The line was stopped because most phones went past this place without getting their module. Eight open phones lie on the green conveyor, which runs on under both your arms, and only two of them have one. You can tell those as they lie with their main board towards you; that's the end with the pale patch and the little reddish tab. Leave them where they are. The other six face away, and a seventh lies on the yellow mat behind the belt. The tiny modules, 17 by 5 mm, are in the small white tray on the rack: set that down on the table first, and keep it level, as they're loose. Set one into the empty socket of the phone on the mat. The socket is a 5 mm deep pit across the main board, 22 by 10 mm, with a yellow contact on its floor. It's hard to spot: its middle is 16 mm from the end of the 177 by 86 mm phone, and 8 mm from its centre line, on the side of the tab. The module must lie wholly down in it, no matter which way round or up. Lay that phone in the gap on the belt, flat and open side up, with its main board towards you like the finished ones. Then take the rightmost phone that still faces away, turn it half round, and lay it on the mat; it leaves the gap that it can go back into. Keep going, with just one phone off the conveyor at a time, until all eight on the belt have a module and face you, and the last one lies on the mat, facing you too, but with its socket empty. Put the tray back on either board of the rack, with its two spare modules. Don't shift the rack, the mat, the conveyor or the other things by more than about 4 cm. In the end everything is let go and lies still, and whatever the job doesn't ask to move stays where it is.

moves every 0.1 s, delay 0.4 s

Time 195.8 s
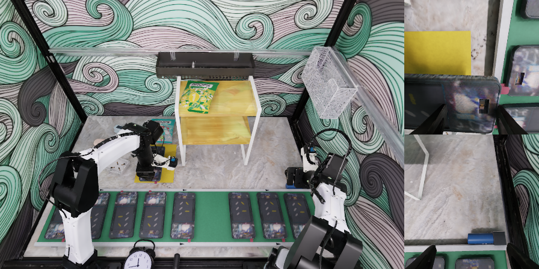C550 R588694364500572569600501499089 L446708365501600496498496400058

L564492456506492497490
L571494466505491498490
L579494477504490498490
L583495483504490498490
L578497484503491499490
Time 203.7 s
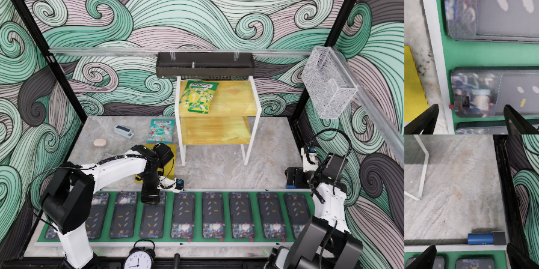C550 R588694364500572569600501499089 L450715348497600493502494400077

hold
hold
hold
hold
hold
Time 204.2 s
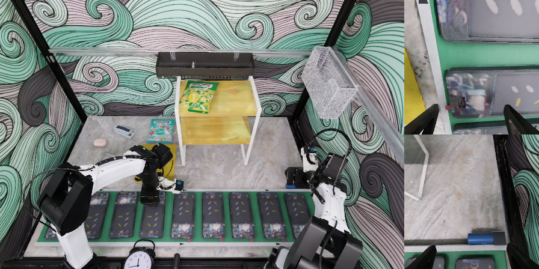C550 R588694364500572569600501499089 L451715347499600493501493400077

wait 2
L498503499
L498505500
L499507500
L500508502501499500500
L501508504
L501509504
L501510505
L501510504
L501511505
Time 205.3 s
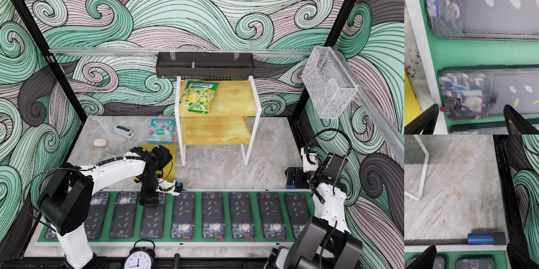C550 R588694364500572569600501499089 L450716345498600491501491400077

L501512505
L501514504
L501515504
L501516504
L501517504
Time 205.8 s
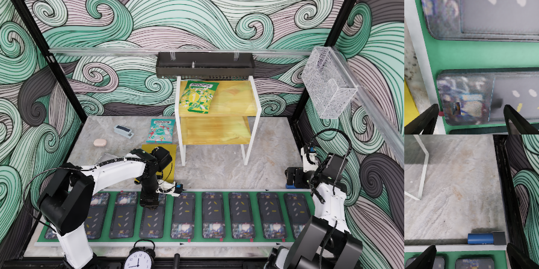C550 R588694364500572569600501499089 L450718346499600492501492400077

L500517504
L500500500500500500500
hold
L500500501
hold
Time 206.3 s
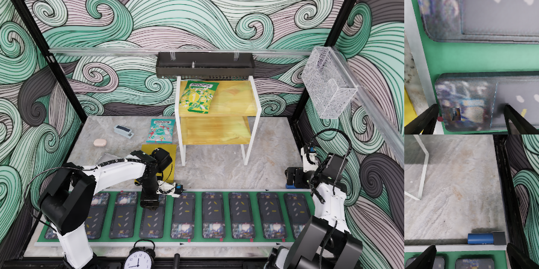C550 R588694364500572569600501499089 L450720346499600493501493400078

L501501502501500500496
L501502502
L501502502501500500460
L501502503501500500460
L500503500500500500460
L499504499499500501460
L500504500499500500460
L500504500499500500460
L500495500
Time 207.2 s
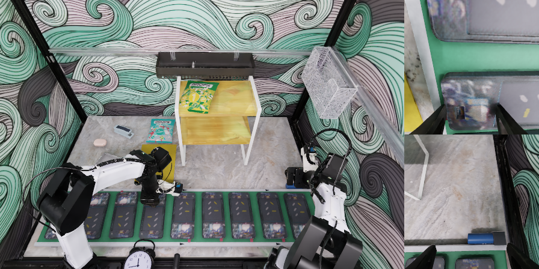C550 R588694364500572569600501499089 L450719347500600494502494400058

L500486500
L500474500
L500461501
L498458505501492499490
L494460506501485499490
L485469510501468499490
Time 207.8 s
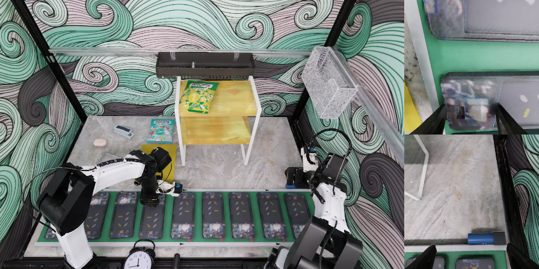C550 R588694364500572569600501499089 L449719346500600493502493400058

L478477516500453499490
L473483521500440499490
L474484524501434499490
L476486526502431498490
L477488527502429498490
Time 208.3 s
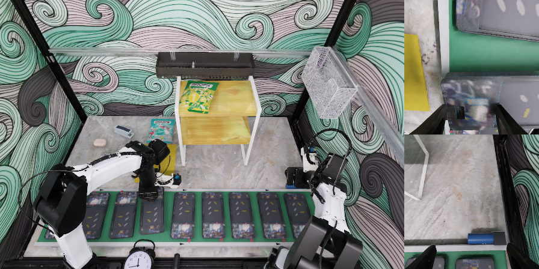C550 R588694364500572569600501499089 L448710348500600492517492402058

L478490528501428498490
L478491530502428498490
L480493533501428498490
L480493534501427498490
L489493538502427498490
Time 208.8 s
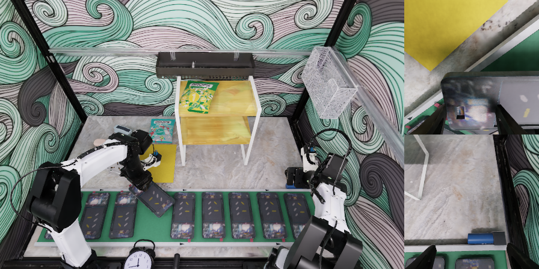C550 R588694364500572569600501499089 L436708356504600494582493443058

L496493539502427498490
L510493536502427498490
L519494532502426498490
L526499526502425499490
L531503522502425499490
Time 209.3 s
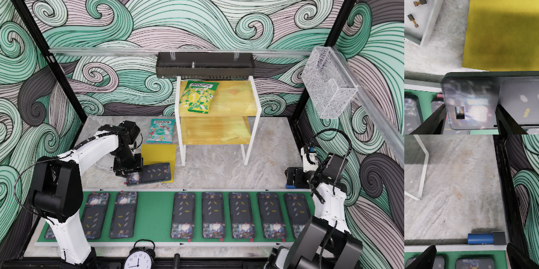C550 R588694364500572569600501499089 L428708368506600499597494525058

L527514519502432500490
L521522519503438501490
L511524518503454501490
L505523517504468501490
L499517515505481501490
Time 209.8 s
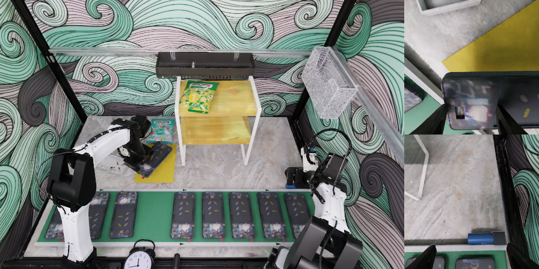C550 R588694364500572569600501499089 L437710377506600504546494588058

L497513511505489502490
L497508508504493502490
L497504508503495502490
L496501508503496502490
L496500507502497502490
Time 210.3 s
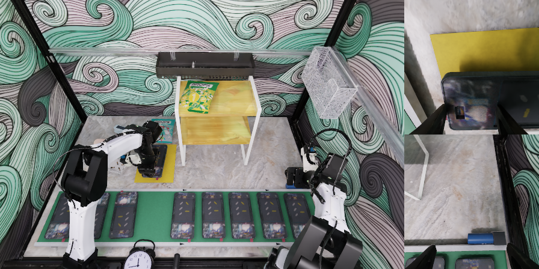C550 R588694364500572569600501499089 L443720379503600505505495600058

L496499506502497502490
L496499505502497503490
L497498505502498502490
L498498505
L499501504
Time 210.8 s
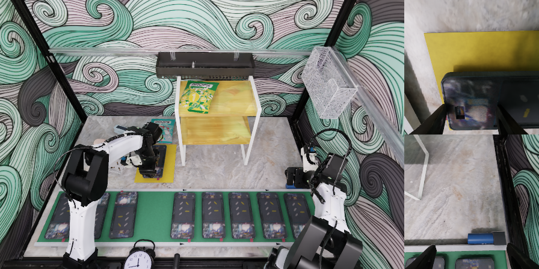C550 R588694364500572569600501499089 L443722380503600506502494600058

L500504503
L500507503
L500509501
L500509500
L499509498
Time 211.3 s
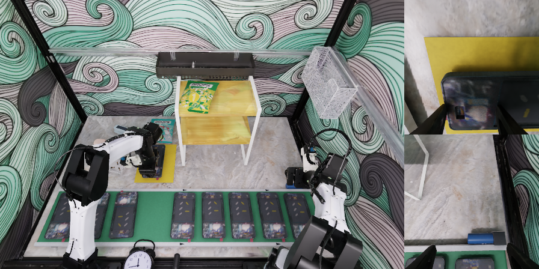C550 R588694364500572569600501499089 L442722381501600507500493600058

L499507497
L499505496
L498504496
L498504496
L498504496
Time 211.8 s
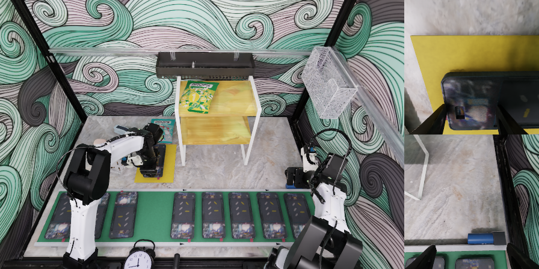C550 R588694364500572569600501499089 L443724383501600509500491600058

L498504496
L498504495
L498504495
L498504495499500501515
L498504495498500501515
L498504495498500501513
L499501496
L499501497
L499501497
